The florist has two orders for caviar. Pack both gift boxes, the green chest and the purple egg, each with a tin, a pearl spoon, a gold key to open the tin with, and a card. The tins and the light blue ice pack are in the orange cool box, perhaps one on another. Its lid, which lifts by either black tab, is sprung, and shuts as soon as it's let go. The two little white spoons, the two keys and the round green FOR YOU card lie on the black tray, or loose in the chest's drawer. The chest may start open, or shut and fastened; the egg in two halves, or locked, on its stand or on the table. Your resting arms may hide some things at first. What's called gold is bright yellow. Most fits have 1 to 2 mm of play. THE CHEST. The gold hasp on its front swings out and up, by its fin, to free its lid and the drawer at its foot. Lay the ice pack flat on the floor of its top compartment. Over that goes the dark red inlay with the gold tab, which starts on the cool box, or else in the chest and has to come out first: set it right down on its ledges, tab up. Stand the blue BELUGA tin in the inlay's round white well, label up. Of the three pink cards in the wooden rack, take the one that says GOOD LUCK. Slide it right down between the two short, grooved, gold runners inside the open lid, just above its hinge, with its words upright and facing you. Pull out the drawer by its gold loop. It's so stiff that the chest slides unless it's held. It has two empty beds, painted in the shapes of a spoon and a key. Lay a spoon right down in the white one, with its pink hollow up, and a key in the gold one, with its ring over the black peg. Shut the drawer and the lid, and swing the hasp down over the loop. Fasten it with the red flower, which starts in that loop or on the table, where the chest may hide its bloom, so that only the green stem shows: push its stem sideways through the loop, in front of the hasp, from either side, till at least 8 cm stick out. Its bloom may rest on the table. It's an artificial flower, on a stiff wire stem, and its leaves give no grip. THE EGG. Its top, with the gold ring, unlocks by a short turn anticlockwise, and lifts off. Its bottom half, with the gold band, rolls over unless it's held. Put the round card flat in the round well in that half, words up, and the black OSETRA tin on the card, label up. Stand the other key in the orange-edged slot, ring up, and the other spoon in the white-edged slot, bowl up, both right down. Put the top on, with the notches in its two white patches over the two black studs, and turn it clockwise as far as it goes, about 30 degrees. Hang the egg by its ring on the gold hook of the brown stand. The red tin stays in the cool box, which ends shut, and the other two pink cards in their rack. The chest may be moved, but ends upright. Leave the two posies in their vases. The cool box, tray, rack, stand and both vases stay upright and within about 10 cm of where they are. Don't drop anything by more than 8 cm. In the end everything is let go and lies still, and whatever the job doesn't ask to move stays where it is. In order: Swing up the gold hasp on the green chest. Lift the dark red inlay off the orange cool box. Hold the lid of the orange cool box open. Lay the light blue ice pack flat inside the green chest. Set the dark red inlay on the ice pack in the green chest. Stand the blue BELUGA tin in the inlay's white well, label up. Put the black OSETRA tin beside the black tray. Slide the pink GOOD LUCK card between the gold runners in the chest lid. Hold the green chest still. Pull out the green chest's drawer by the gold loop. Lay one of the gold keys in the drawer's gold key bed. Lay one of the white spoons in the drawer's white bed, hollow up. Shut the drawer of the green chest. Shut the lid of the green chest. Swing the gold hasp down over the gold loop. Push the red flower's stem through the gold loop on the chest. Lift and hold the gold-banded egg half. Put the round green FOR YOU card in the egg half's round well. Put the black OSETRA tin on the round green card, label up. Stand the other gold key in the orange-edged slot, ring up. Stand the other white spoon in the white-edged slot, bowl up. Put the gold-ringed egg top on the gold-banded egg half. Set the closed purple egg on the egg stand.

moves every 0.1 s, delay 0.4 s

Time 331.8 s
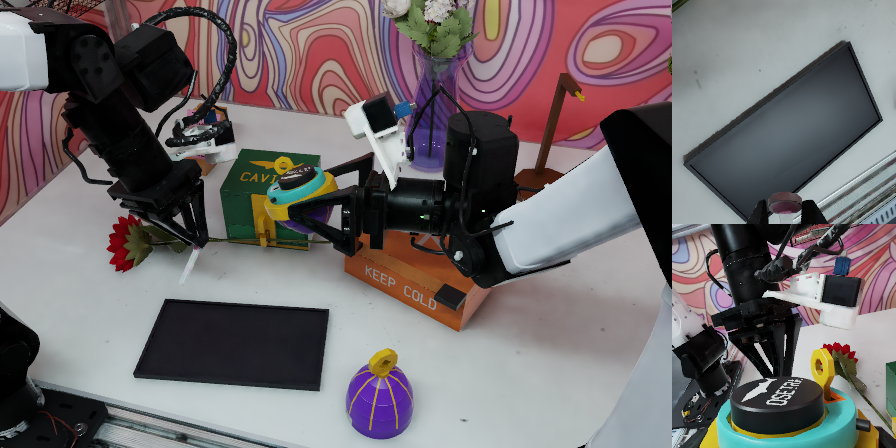C539 R486594375402504520520524595080 L455612376540591497573466440015

R500507499 L517458518521507472490
R501506499 L516457517522507472490
R501505499 L516455515523508471490
R501505499 L515454513523508471490
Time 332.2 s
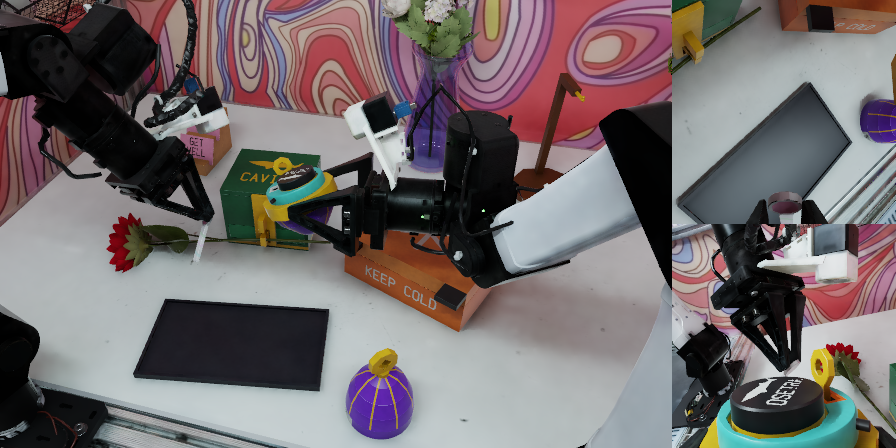C539 R486595375402504519519524595080 L458605379560580506562459433015

R501504499 L515453512523508471490
R500503500 L514452510524509471490
L514452508524510471490
L513452505524510472490
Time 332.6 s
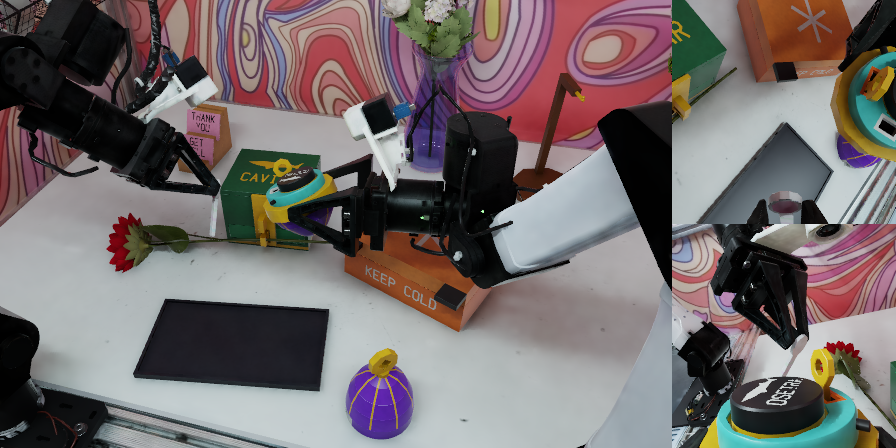C539 R486595375402504519519525595080 L461597382577563512549455426015

L513451503525510472490
L512452498525511472490
L512453494525512472490
L512456490525513473490
